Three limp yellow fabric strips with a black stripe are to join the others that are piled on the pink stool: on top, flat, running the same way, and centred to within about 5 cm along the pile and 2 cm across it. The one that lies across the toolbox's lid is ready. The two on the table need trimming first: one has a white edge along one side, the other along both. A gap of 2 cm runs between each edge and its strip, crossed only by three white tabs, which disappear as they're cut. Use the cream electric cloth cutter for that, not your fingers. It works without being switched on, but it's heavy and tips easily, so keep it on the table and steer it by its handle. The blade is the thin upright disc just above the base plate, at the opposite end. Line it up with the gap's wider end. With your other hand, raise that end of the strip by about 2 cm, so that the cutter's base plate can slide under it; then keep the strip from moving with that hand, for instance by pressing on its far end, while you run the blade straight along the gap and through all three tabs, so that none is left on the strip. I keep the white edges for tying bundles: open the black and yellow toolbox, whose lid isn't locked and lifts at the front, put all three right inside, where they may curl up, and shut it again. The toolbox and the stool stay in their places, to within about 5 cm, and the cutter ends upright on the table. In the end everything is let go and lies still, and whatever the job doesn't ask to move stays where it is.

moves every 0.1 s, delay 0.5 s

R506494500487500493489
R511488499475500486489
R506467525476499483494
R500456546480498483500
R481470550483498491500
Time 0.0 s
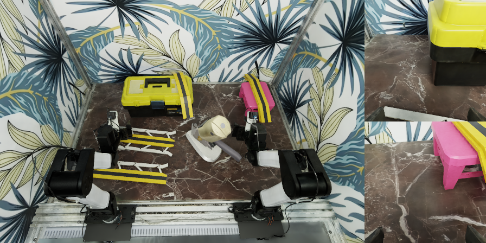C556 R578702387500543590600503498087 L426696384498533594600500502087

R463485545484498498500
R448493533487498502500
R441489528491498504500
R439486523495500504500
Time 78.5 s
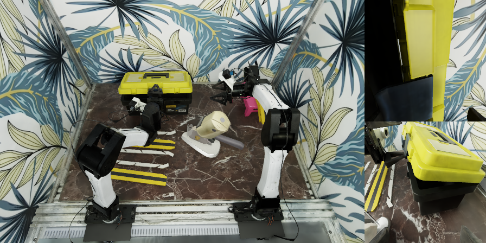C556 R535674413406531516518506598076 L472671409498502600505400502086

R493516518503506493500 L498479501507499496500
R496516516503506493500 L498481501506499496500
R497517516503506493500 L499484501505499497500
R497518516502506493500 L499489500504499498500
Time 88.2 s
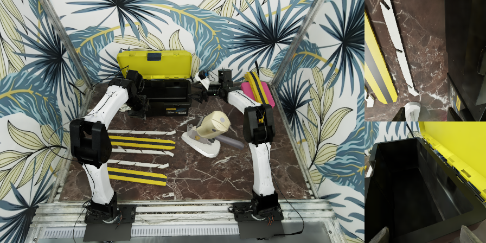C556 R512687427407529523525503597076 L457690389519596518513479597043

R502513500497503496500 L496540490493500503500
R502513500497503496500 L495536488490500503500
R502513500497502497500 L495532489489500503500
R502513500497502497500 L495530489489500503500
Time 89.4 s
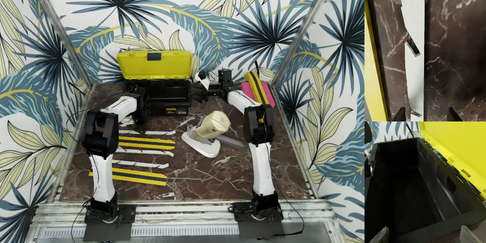C556 R512687427407529523525503597076 L451717386503600506504494600043

R501513500497502496500 L496511493494500502500
R502513500497502497500 L497506494495499502500
R502513500497502496500 L497502496497500501500
R502513500497502496500 L497502496
R502513500497502496500 L497502496
R502513500497502496500 L498502496
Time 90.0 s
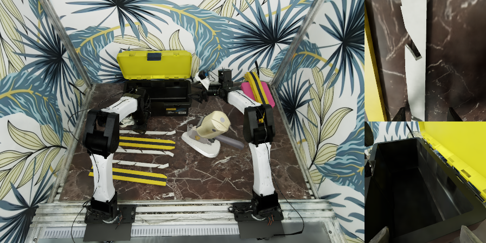C556 R512687427407529523525503597076 L451719385502600503504497600043

R502513500497502497500 L499502497
R502513500497502496500 L499502497
R502513500497502496500 L499501498
R502513500497502496500 L499501498
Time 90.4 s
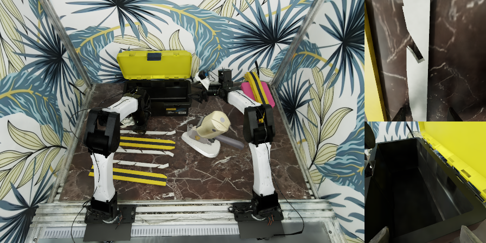C556 R512687427407529523525503597076 L451719385502600502504498600043

R502513500497502496500 L499502496500500501460
R501513500497502496500 L500503494501499500460
R502513500497502496500 L499503492500500500480
R502513500497502497500 L498503488498500501487
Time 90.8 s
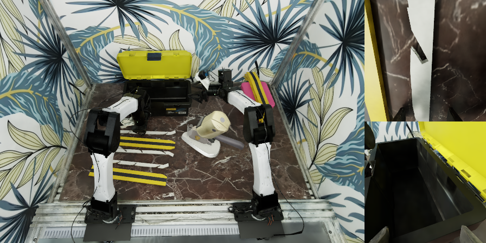C556 R512687427407529523525503597076 L451719384502600501504499600043

R502513500497502496500 L496501483494499501487
R501513500497502496500 L495499477492499502487
R502513500497502496500 L494472470490499502490
R502513500497502496500 L493445464488499503490
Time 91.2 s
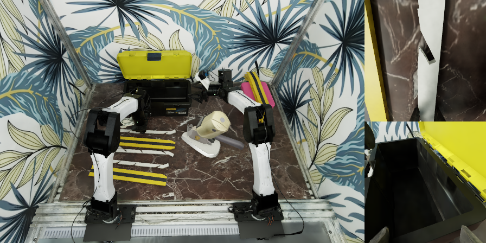C556 R512687427407529523525503597076 L451719384502600502504498600014

R502513500497502497500 L494418468490499502490
R502513500497502497500 L498395481
R502513500497502496500 L500388491506498500490
R502513500497502496500 L499391493508496501490
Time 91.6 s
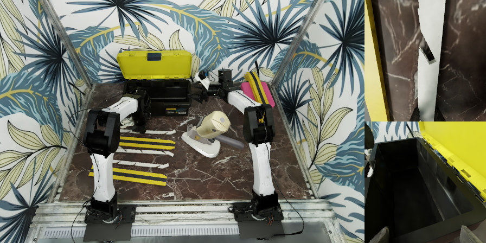C556 R512687427407529523525503597076 L450719382501600499504501600014

R501513500497502497500 L504398497520494500490
R502513500497502497500 L510401502531492499490
R502513500497502496500 L517404502536491499490
R502513500497502496500 L523398512542491498490
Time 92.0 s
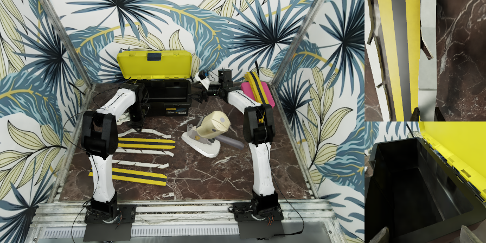C556 R512687427407529523525503597076 L449696379499600492504508600014

R502513500497502496500 L529414542544495497490
R501513500497502497500 L531435565542498497490
R502513500497502497500 L530463583537499497490
R502513500497502496500 L531485593533499497490
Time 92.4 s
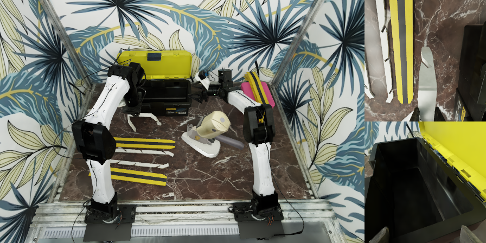C556 R512687427407529523525503597076 L452669380498599514500486599014

R501513500497502496500 L530514580521500496490
R502513500497502496500 L530527566513502494490
R502513500497502497500 L524530555509503493490
R502513500497502497500 L519532551508503493490
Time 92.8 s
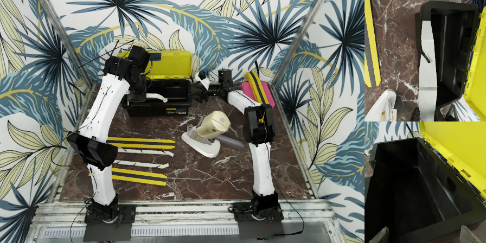C556 R512687427407529523525503597076 L461649393497587550499450587014

R501513500497502496500 L514532553509503494490
R501513500497502496500 L509534555509502494490
R502513500497502497500 L506541551507501495490
R502513500497502497500 L505544546506500494490
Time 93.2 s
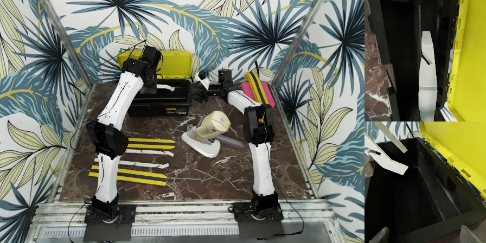C556 R512687427407529523525503597076 L467666412496584553500446584014

R502513500497502497500 L506530536506500494490
R501513500497502496500 L506516529507500495490
R502513500497502496500 L506501523508500495490
R502513500497502497500 L504496519508500496490
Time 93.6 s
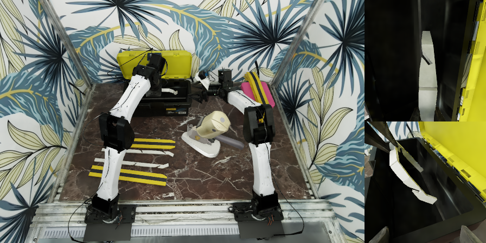C556 R512687427407529523525503597076 L468685424497586550500449586014

R502513500497502497500 L504495516507500496490
R502513500497502496500 L504492515507500496490
R501513500497502496500 L504491514507500496490
R502513500497502497500 L504490514507500496490
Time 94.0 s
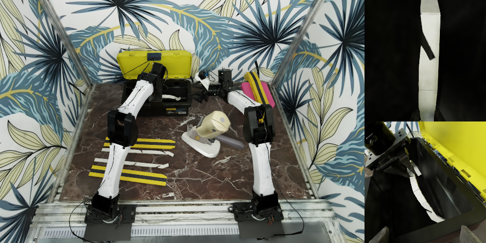C556 R512687427407529523525503597076 L468700429496588547499453588014

R502513500497502497500 L504489514507500496490
R501513500497502496500 L504489514507500496490
R501513500497502496500 L504489513507500496490
R502513500497502497500 L504488512507500497490
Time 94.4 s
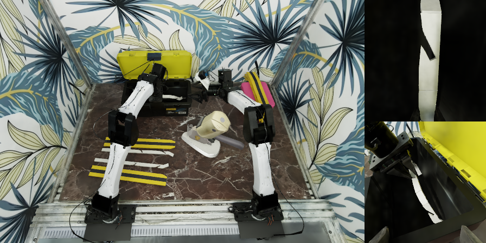C556 R512687427407529523525503597076 L468701429496588547499453588014

R502513500497502497500 L503489510506500498490
R502513500497502497500 L502491506504500499490
R502513500497502496500 L501494502
R501513500497502497500 L501494501
R502513500497502497500 L501494501
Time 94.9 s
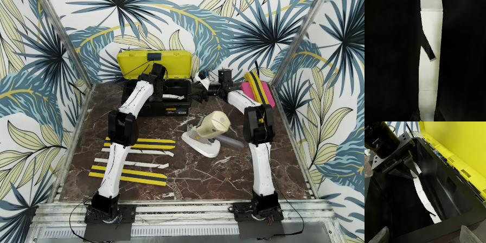C556 R512687427407529523525503597076 L468701431498587550498450587014

R502513500497502497500 L501495501
R502513500497502496500 L501495501
R502513500497502497500 L500495501
R502513500497502497500 L501495501
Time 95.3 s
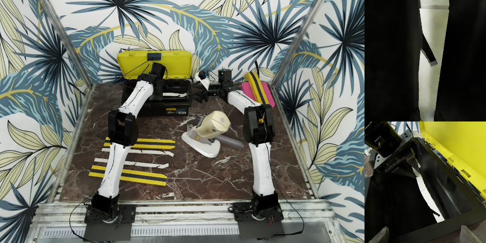C556 R512687427407529523525503597076 L468700432498586551498449586014

R501513500497502497500 L501495501
R501513500497502496500 L501494501
R502513500497502497500 L500495501
R502513500497502497500 L500495501
R502513500497502497500 L500495501
R502513500497502496500 L500495500
R502513500497502497500 L500495500
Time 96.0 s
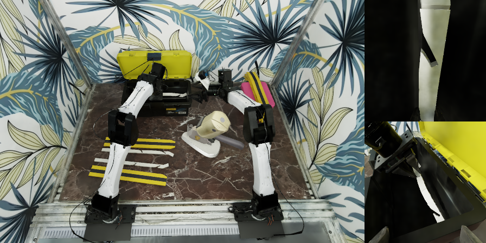C556 R512687427407529523525503597076 L468700433498586551498449586014

R501513500497502497500 L500495500
R502513500497502496500 L500496500
R501513500497502497500 L499498498
R501513500497502497500 L499500497
R502513500497502497500 L498503496
R502513500497502497500 L499504496
R502513500497502496500 L498504496
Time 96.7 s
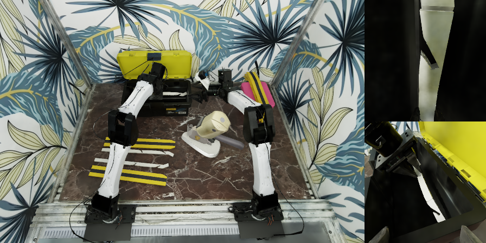C556 R512687427407529523525503597076 L469699434499585553498447585014

R502513500497502497500 L497505495497499501522
R502513500497502497500 L495506494496499502522
R501513500497502497500 L494488488498499503519
R502513500497502497500 L494469483499499503500
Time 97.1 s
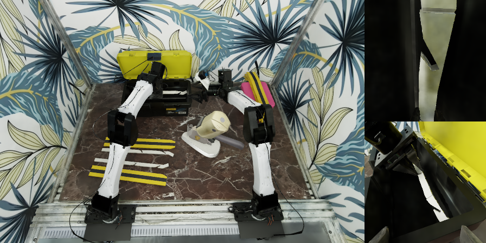C556 R512687427407529523525503597076 L469698434499584554497446584014

R502513500497502497500 L495454478501499502500
R501513500497502497500 L495446475502498501500
R501513500497502497500 L500451462497500500500
R501513500497502497500 L504463448491501499500
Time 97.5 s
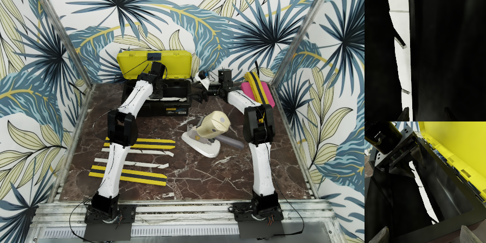C556 R512687427407529523525503597076 L468698433498584554497446584035

R502513500497502497500 L501481433482502500500
R502513500497502497500 L497494423477503500500
R501513500497502497500 L486510418471504500500
R501513500497502497500 L478521416468505500500
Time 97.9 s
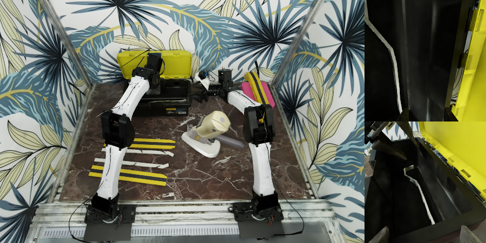C556 R512687427407529523525503597076 L466678429498580560495440580035

R502513500497502497500 L476529425471505499500
R502513500497502497500 L476533434474505498500
R502513500497502497500 L479544440479505499500
R501513500497502497500 L484552443483507499500
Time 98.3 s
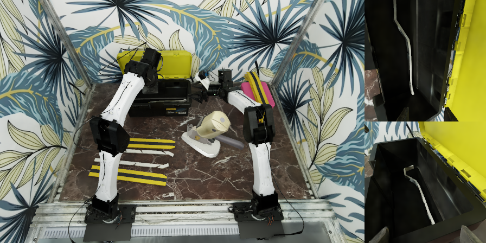C556 R512687427407529523525503597076 L466667410500586550496450586035

R501513500497502497500 L489554446485507499500
R502513500497502497500 L493549455487507499500
R501513500497502497500 L495544465490506498500
R502513500497502497500 L495545468491506498500
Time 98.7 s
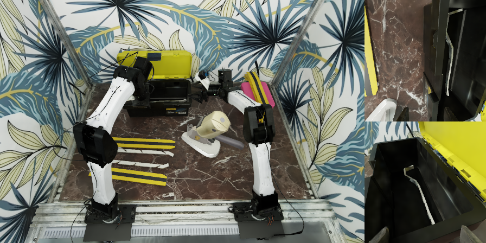C556 R512687427407529523525503597076 L458673388501596529497471596035

R501513500497502497500 L495545470497505497500
R501513500497502497500 L495545472503505495500
R502513500497502497500 L495542475505503495500
R501513500497502497500 L496539482506502496500
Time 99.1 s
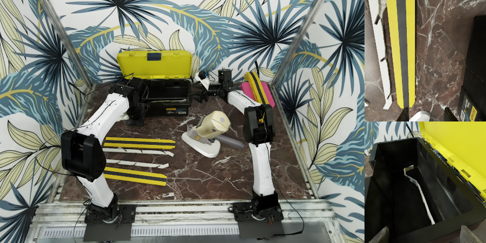C556 R512687427407529523525503597076 L454687372502598517502483598035

R502513500497502497500 L497535486498501499500
R502513500497502497500 L497534485490501501500
R501513500497502497500 L498529489487501502500
R501513500497502497500 L498531488485501503500
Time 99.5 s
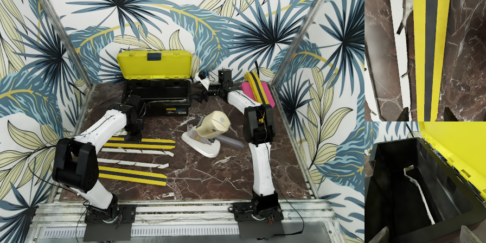C556 R512687427407529523525503597076 L451701359504598517505483598035

R502513500497502497500 L498530488485501503500
R502513500497502497500 L499526489487501503500
R502513500497502497500 L499522491488501502500
R501513500497502497500 L500520492489501502500
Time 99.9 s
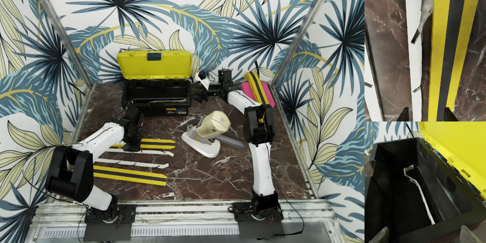C556 R512687427407529523525503597076 L450708357505598519504481598035

R502513500497502497500 L500518492489501502500
R502513500497502497500 L500518492489501502500
R501513500497502497500 L500516492490501501500
R501513500497502497500 L499515491490501501500
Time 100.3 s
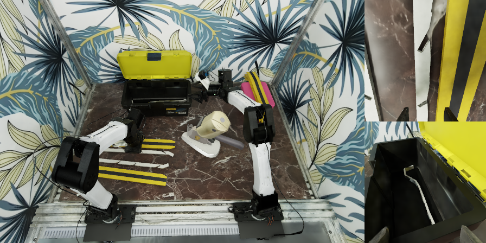C556 R512687427407529523525503597076 L450714356503599511505488599035

R502513500497502497500 L499512491491501501500
R502513500497502497500 L500511491492501501500
R502513500497502497500 L500511491492501501500
R501513500497502497500 L499511491492501501500
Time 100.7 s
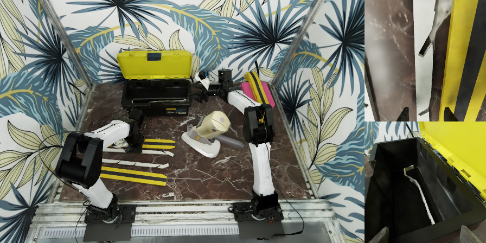C556 R512687427407529523525503597076 L450716356502600508505492600035

R501513500497502497500 L499509491492501501500
R502513500497502497500 L499505492494501500500
R501513500497502497500 L499505492495501500500
R502513500497502497500 L499505492496500500500
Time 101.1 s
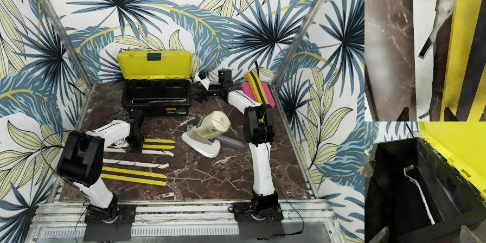C556 R512687427407529523525503597076 L450717356502600507505493600035

R502513500497502497500 L499505493497500500500
R502513500497502497500 L499505493497500500500
R502513500497502497500 L500501496498500500492
R502513500497502497500 L500497500500500500492
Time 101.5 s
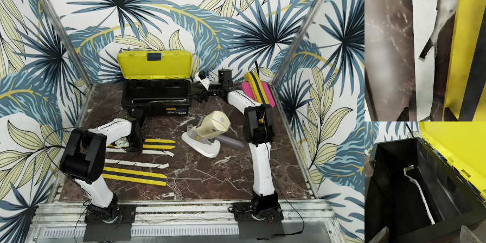C556 R512687427407529523525503597076 L450718356501600504505496600035

R502513500497502497500 L500498498500500500495
R502513500497502497500 L500497498
R502513500497502497500 L500500499
R502513500497502497500 L500504500
R502513500497502497500 L500505500
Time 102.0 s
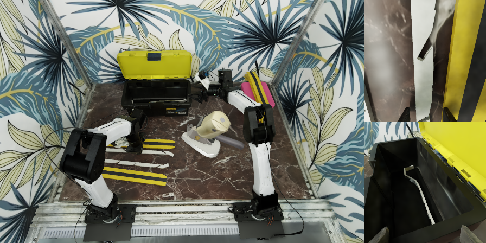C556 R512687427407529523525503597076 L450718356502600503506497600028

R501513500497502497500 L500505501
R502513500497502497500 L500503501
R502513500497502497500 L500502501
R501513500497502497500 L500502502
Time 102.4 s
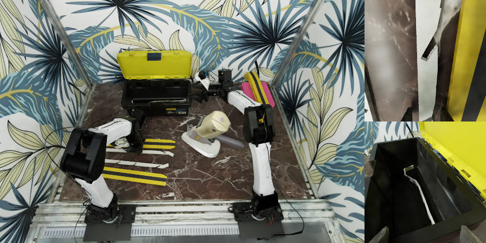C556 R512687427407529523525503597076 L450718355502600502506498600028

R502513500497502497500 L500502501
R502513500497502497500 L500502501
R501513500497502497500 L500502501
R501513500497502497500 L500502502
R502513500497502497500 L500502502
R502513500497502497500 L500502502502500500473
R501513500497502497500 L501502503502500500473
R502513500497502497500 L500502504502500500487
R502513500497502497500 L500502502501499500487
R502513500497502497500 L498500496499499501487
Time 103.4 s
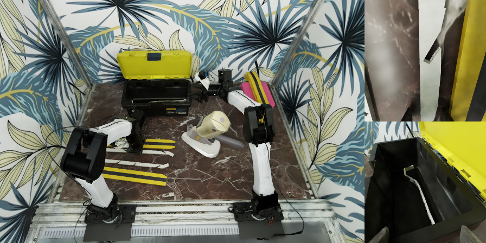C556 R512687427407529523525503597076 L450719355502600502506498600028

R501513500497502497500 L496498490496499502490
R502513500497502497500 L495472486494499503490
R501513500497502497500 L494446481491499503490
R502513500497502497500 L495420485493499503490
R501513500497502497500 L496404489
R502513500497502497500 L495401490500498502490
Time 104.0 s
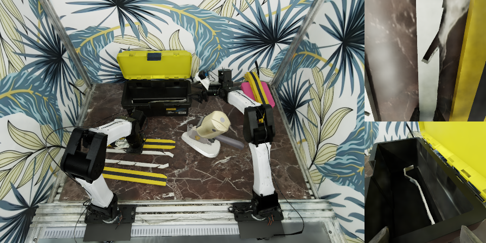C556 R512687427407529523525503597076 L450719355502600501506499600014

R502513500497502497500 L492405488499497503490
R502513500497502497500 L496412502505495504490
R502513500497502497500 L500416515512493504490
R501513500497502497500 L506424531519491504490
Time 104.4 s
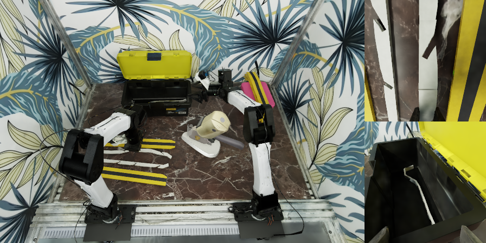C556 R512687427407529523525503597076 L450702355500600497506503600014

R501513500497502497500 L511432542523491503490
R502513500497502497500 L517440558528492502490
R502513500497502497500 L522443572533492500490
R501513500497502497500 L525458583534495500490
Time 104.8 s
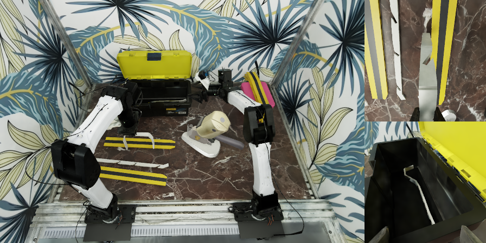C556 R512687427407529523525503597076 L450672360501600507503492600014

R502513500497502497500 L528470589535498500490
R501513500497502497500 L528486587531499500490
R501513500497502497500 L529492586530499499490
R502513500497502497500 L528510571519500497490
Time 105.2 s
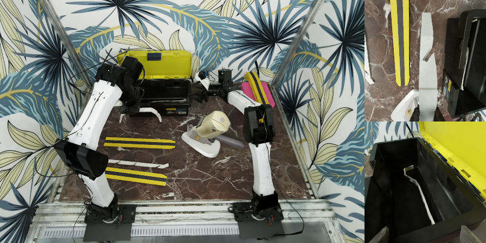C556 R512687427407529523525503597076 L455655375500595530499470595014

R502513500497502497500 L526525556510501496490
R502513500497502497500 L520533548506502497490
R502513500497502497500 L514536546505502497490
R502513500497502497500 L509535548507501497490
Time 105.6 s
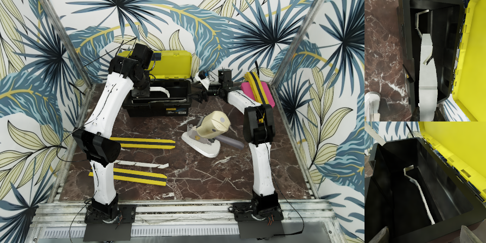C556 R512687427407529523525503597076 L464654402498584554498446584014

R501513500497502497500 L505535551508501497490
R502513500497502497500 L502539547506500497490
R502513500497502497500 L501543542505499497490
R502513500497502497500 L502532532505499497490
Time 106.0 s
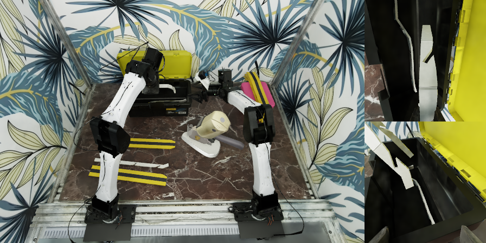C556 R512687427407529523525503597076 L469668415499584554499446584014

R502513500497502497500 L503520525505499498490
R502513500497502497500 L502508518505499498490
R501513500497502497500 L500503514504499499490
R501513500497502497500 L500496512505499499490
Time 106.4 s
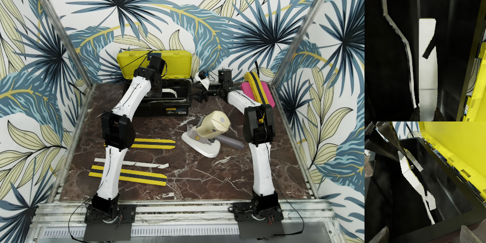C556 R512687427407529523525503597076 L469690427499586550499450586014

R502513500497502497500 L500491512506499499490
R502513500497502497500 L501488511506499499490
R501513500497502497500 L501487511506499499490
R501513500497502497500 L501487511506499499490
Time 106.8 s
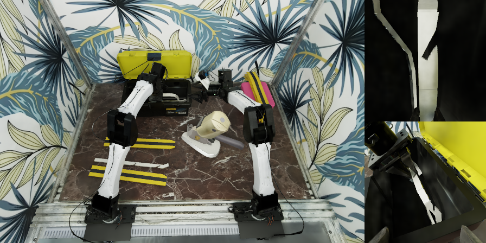C556 R512687427407529523525503597076 L469701430499588548499452588014

R501513500497502497500 L501487511506499499490
R502513500497502497500 L501488509505499499490
R501513500497502497500 L500491507504499499490
R502513500497502497500 L499495505503499500490
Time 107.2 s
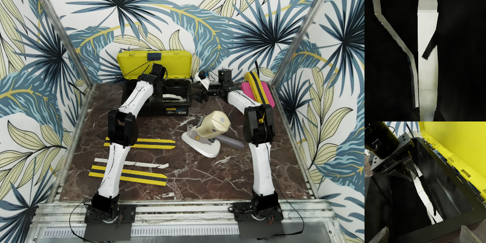C556 R512687427407529523525503597076 L468702430498588548499452588014

R501513500497502497500 L499498504
R502513500497502497500 L499498503
R501513500497502497500 L499499502
R501513500497502497500 L499499502
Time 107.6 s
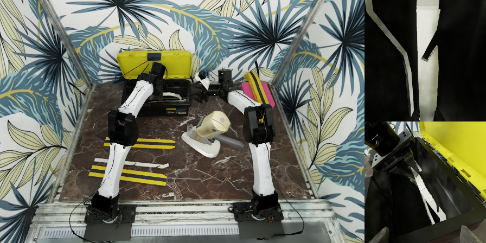C556 R512687427407529523525503597076 L469699432499586550498450586014

R502513500497502497500
R502513500497502497500
R501513500497502497500
R501513500497502497500
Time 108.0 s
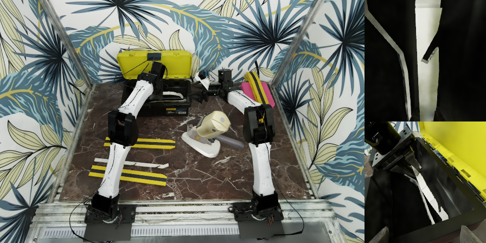C556 R512687427407529523525503597076 L469699432499586551498448586014

R502513500497502497500
R501513500497502497500 L498502498499500501528
R501513500497502497500 L496502496499499501528
R501513500497502497500 L496483491500499502523
